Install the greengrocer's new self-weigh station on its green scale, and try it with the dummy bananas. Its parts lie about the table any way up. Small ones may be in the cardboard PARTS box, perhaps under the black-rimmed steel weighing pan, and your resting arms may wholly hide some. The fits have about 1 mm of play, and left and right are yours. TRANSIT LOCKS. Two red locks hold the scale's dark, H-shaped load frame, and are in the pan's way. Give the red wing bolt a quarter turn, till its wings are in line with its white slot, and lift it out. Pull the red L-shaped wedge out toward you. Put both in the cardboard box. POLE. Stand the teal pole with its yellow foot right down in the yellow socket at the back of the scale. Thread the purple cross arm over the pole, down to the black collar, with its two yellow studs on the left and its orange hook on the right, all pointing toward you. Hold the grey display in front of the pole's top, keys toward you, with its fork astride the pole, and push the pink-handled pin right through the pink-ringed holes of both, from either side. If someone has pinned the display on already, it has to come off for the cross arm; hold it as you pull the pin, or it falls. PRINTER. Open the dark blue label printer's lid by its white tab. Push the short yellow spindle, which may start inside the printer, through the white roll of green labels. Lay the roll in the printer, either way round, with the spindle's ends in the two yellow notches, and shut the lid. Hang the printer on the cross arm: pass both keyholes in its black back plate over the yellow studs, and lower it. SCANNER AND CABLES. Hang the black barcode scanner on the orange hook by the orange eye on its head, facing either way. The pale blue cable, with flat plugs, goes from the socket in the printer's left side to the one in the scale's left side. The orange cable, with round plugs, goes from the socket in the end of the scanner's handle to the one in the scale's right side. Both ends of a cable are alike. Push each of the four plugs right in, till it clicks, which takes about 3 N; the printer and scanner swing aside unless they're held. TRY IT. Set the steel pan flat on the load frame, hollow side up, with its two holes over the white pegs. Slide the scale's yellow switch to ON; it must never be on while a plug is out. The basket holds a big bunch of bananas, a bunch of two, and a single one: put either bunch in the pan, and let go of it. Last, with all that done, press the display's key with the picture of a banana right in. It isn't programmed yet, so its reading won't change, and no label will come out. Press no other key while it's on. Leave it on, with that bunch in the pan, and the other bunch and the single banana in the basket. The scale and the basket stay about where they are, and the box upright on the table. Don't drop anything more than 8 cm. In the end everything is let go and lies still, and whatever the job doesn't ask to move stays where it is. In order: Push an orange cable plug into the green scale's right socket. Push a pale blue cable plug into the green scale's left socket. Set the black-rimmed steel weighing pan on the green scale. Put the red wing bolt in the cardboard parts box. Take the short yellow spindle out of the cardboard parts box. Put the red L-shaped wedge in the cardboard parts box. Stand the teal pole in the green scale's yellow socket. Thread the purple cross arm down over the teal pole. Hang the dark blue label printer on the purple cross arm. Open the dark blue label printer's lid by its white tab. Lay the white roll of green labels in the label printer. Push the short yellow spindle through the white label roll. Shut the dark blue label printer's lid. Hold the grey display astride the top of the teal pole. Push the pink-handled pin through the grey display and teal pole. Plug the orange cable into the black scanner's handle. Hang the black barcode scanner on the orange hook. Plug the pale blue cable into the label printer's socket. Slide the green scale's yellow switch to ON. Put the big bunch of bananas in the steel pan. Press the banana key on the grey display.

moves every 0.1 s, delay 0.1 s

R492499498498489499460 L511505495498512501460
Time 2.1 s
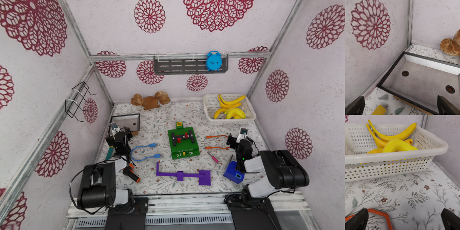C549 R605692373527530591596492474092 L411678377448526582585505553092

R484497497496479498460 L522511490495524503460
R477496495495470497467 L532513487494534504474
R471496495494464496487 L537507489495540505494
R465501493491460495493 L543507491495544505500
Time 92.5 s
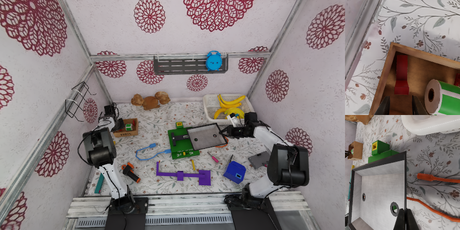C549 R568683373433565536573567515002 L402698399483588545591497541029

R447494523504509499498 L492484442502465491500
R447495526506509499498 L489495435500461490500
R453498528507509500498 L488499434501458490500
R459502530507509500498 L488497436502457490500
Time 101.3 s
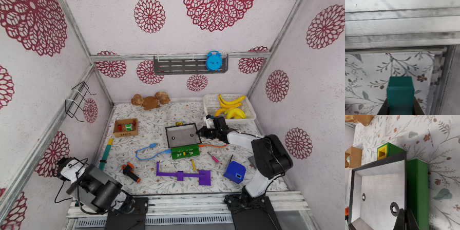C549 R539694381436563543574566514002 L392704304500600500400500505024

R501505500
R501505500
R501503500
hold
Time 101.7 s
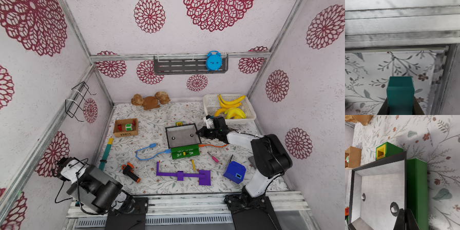C549 R539695381436564543574566513002 L392704304500600501400500505024

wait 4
R501502500
hold
hold
hold
R508491494499500500524 L501489508500508508490
R517481489500500500524 L502476517499517517490
R518466486500501499517 L503466524499524524490
R519454486500503496500 L502463523498525527490
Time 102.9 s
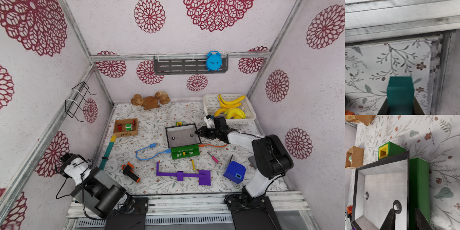C549 R541691380434562543572568513025 L394697310488599505403487519024

R505449492499505494500 L499464519495524528490
R493449500498507491500 L497465518494524529490
R485465507497512489500 L494462519495524530490
R480483508496514487500 L491458521496524532490
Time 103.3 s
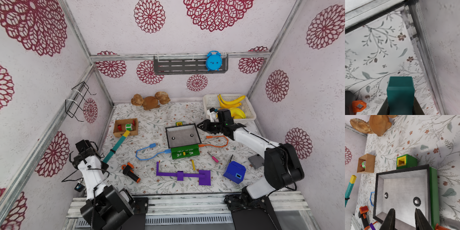C549 R539674381436560547573567514025 L396688318468594510416467543024

R486514509494516487500 L490455522497523533490
R492537513493518487500 L490454525498524535490
R499555513494517487500 L494452529500523535490
R500555514497515489500 L499450533501523536490
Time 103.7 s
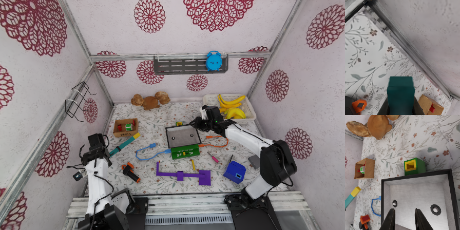C549 R528678383446568550579561504025 L398676326446581522449448568024

R505536510501511492500 L510449538501523535490
R508519508502508494500 L518447541503522535490
R510503506503506496500 L525445544504521535490
R508499506503505496500 L528444544506519534490
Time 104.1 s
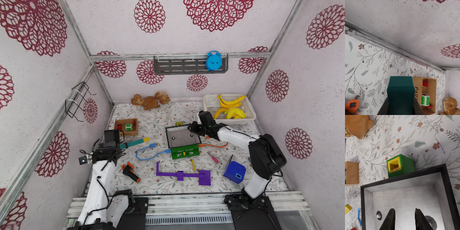C549 R527687385451569552581558499025 L408664339436565541491440579024

R509501503501504495500 L530445544506518534490
R509503501500504495500 L532444544507518533490
R508503500500503495500 L533442545508518533490
R506503499499502496500 L535440546509519532490
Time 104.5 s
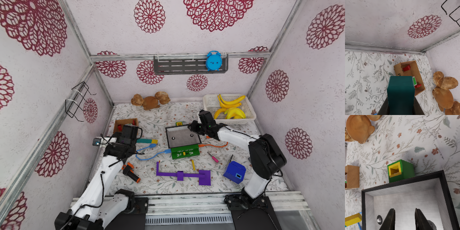C549 R529686386454569555582557498025 L422653353435546561531444576024

R504502498499501497500 L537439546509519532490
R502501498 L540438547509520531490
L542437547509521530490
R499498499 L544435547510521529490
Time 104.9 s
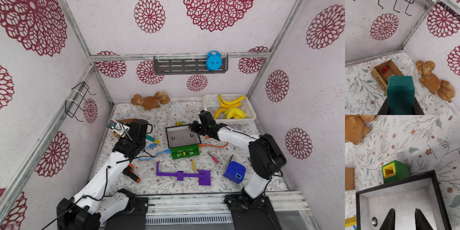C549 R530688386456571555584555495025 L437642367444529578566458563024

R498497499 L546434546510523529490
R498497500 L550434547510525528490
R499496501 L552436546509526527490
R499497501 L554437545509526526490
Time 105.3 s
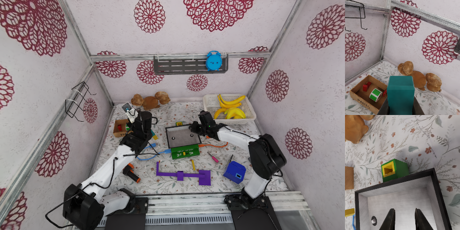C549 R530688385456572554584554495025 L451629381460515591588480542024

R499497501 L558443542509524522490
R499496501 L561450538508521519490
R499497501 L566461534508515513490
R499497501 L569470531507510508490
